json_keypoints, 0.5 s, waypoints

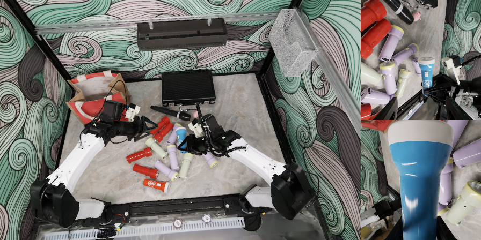R 226 -46 147, 11 74 -66, -1 -67 -75, 38. L 293 82 216, 20 -78 -59, 6 -59 81, 60. Camera -111 -27 979, 50 -2 -87, -7 -100 -2
{"right": {"points": [213.0, -135.0, 227.0, 226.1, -26.7, 169.1, 225.6, -65.4, 125.8]}, "left": {"points": [269.3, 175.8, 286.8, 295.2, 58.2, 248.4, 290.7, 105.1, 184.2]}}

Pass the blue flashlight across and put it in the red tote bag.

{"right": {"points": [227.7, -99.9, 249.0, 251.4, 3.2, 191.6, 251.4, -8.0, 175.0]}, "left": {"points": [268.1, 172.0, 287.2, 289.7, 50.6, 258.7, 288.8, 92.9, 190.6]}}
